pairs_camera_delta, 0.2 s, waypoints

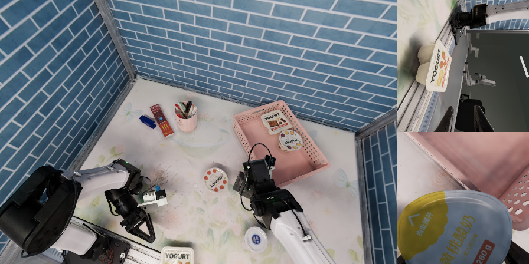R 200 192 653, 19 10 98, 91 36 -21, 92. L -142 315 550, 67 72 -18, 12 -34 -93, 26. Camera 752, 0 -47 -88

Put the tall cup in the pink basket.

R: position x=-1 y=-9 z=+2 rotation rx=+0.9 ry=-0.9 rz=-0.4 grip=+1 | L: position x=+0 y=+0 z=+0 grip=+1
